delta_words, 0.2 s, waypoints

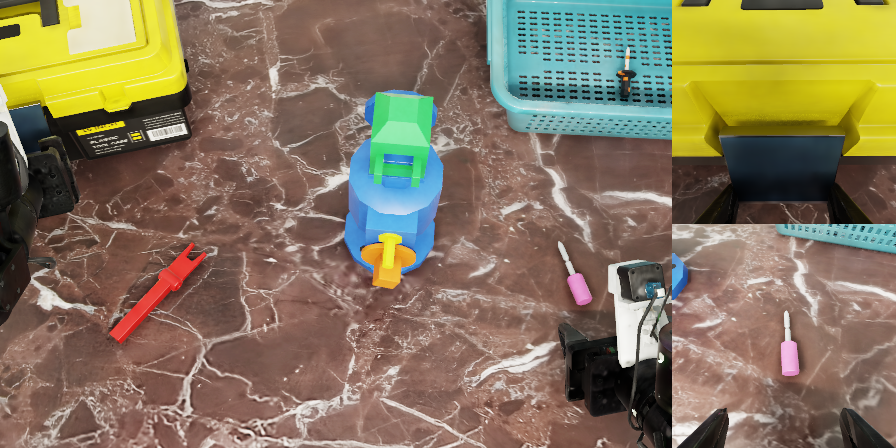R 258 802 240, -14 65 75, 98 0 19, 75. L -331 736 409, -19 57 80, 97 0 23, 60. Camera 857, -1 91 41, 100 1 0

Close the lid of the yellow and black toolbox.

R right 0 tipaway 0 open 1 L left 3 down 1 away 11 tipaway 16 ccw 1 tipleft 4 close 6
